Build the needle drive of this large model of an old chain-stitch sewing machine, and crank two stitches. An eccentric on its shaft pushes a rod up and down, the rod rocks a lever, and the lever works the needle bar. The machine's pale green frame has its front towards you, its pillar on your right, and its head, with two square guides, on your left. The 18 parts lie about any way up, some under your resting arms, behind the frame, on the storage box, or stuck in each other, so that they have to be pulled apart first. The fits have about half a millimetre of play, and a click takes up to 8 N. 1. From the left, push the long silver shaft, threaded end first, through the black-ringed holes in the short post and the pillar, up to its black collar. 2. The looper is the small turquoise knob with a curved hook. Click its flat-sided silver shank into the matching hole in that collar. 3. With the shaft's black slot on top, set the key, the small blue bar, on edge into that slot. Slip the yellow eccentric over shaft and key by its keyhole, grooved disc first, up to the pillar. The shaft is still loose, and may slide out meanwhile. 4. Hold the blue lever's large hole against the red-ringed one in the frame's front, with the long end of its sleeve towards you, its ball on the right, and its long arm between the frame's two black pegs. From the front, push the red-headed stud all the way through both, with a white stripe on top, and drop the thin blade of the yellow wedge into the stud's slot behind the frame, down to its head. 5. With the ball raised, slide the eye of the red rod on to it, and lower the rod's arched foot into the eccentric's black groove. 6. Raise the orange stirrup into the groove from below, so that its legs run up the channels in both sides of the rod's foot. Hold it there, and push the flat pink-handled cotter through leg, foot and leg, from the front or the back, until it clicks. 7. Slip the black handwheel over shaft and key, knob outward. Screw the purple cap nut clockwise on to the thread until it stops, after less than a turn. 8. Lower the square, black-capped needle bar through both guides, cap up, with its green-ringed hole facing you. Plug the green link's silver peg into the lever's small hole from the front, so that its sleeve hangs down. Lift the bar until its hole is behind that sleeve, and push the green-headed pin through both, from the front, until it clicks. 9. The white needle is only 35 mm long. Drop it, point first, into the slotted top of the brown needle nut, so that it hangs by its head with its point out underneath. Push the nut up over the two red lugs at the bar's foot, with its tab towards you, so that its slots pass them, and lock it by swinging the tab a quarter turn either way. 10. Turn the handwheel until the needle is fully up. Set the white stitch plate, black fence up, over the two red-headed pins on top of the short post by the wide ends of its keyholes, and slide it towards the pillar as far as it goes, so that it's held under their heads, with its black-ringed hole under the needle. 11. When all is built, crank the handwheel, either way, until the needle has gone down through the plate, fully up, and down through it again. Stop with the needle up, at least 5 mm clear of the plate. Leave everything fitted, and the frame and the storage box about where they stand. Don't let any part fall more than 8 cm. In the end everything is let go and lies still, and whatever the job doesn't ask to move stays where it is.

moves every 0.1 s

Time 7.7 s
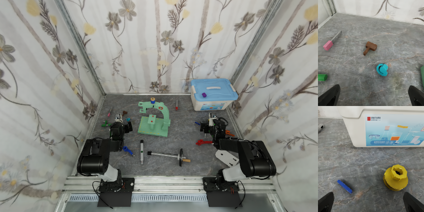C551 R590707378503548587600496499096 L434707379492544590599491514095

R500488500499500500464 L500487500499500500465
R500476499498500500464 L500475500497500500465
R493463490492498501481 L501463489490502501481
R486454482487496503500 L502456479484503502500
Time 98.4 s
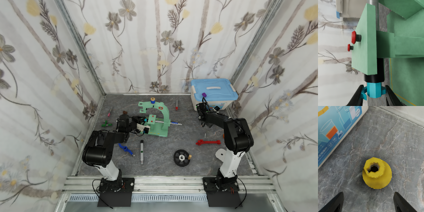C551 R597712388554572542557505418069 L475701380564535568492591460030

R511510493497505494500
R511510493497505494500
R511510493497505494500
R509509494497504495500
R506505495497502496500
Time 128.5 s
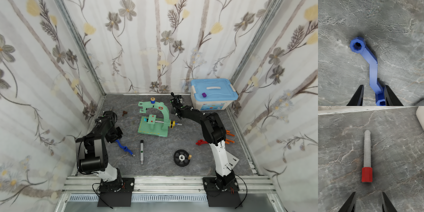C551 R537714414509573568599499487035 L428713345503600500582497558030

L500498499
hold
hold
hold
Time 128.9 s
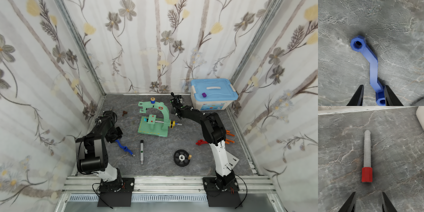C551 R537714414509573568599499487035 L429713345503600500582498558030

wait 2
R499504505 L501507500
R498509510 L501515500
R499514514 L501521499
R500520512 L502525498
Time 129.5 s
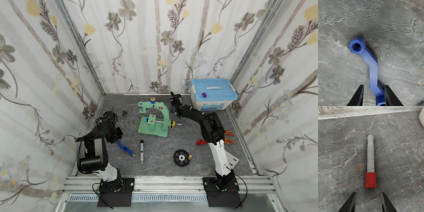C551 R536715417509572569599500487035 L429716345503600500582498558030

R502521510 L502523499
R502514508 L502516501
R501509508 L502514501
R500507509 L502513500
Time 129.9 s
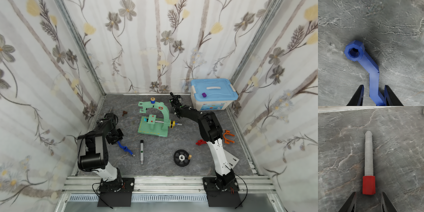C551 R537719419510573568599499486035 L428719345503600500582497558030

R501509509 L502515498
R502512509 L502516498
R502513508 L503516498
R501511506 L502513498
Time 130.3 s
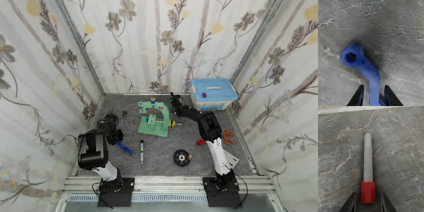C551 R537720421510573568599499486035 L428722345503600500582497558030

R500507505 L502510498
R499505503 L502507498
R499505503 L502507497
R499505503 L502507496
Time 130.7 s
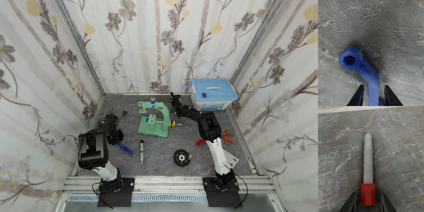C551 R537721421510573568599499486035 L428723346503600501582497558030

R500505503 L502507496
R500505502 L502506497
R500504501 L502503499
hold
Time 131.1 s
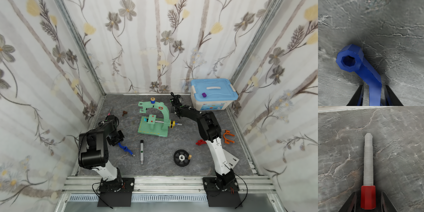C551 R537722422509573568599500487035 L429724345503600500581498558030

hold
hold
hold
hold
R500501499500500500473 L500500499499500500470
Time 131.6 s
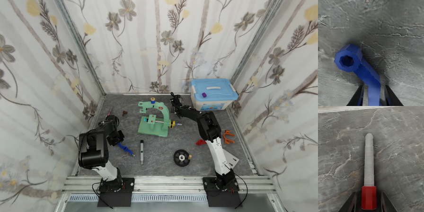C551 R537722422509573568599500487028 L429724345503600500581498558022

R500501499500500500473 L500500499499500500470
R501501499500500500486 L500500499499500500488
R501501499500500500490 L500500499499500500488
R500501499500500500490 L500500499499500500488
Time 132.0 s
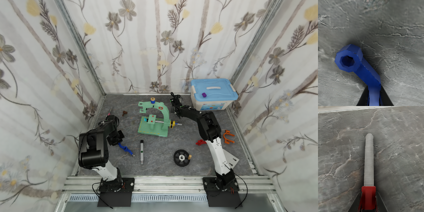C551 R537722422509572568599500487018 L429725345503600500581498558014

R501501499500500500490
hold
hold
hold
R501501498
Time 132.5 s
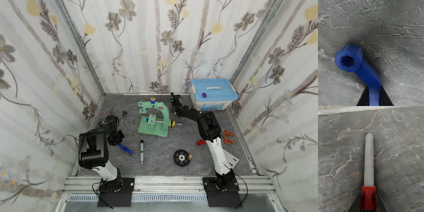C551 R537722422508572569599501487018 L429725345503600500581498558014

R501501498
R501501498
R501501498
R501501498
R501501498
R501501498
R501501498
R501501498
R501500498
R501501498 L500488500
R501501498 L500476500501500499490
R501501498 L505464503508498496490
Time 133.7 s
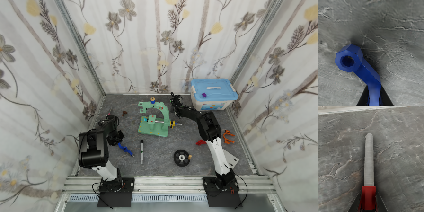C551 R537722422508572569599501487018 L429722343504600497581499558014

R501501498 L510456509517495494490
R501501498 L520453512523493491490
R501501498 L527457514525492490490
R501501498 L532465513524491488490
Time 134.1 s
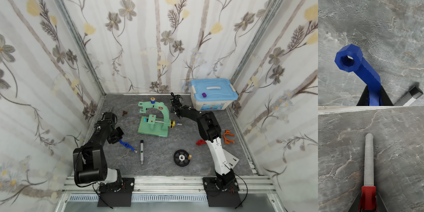C551 R537722422508572569599501487018 L434709345509598516577483561014

R501501498 L535469514524491487490
R501501498 L534468519526490487490
L533464523528489487490
L532461525530489487490
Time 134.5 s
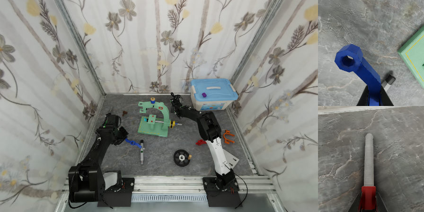C551 R537722422508572569599501487018 L445701346518592535570463562014

L531459526530489487490
L530458526530489487490
L530456527531488487490
L528454527531487487490
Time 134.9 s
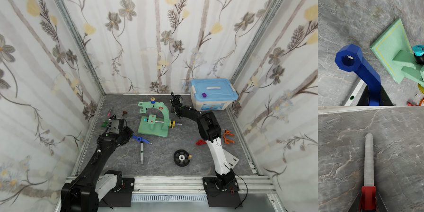C551 R537722422508572569599501487018 L456693348525580554561443556013

L526451528532486487490
L524448528533485486490
L523445528534485486490
L523443527534485485490
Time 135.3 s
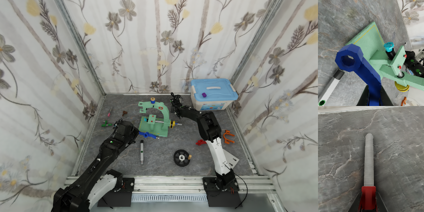C551 R537722422508572569599501487018 L466685351526565571551428547014

L522439526535484484490
L521437525536484483490
L520435523536483482490
L519433522536483481490
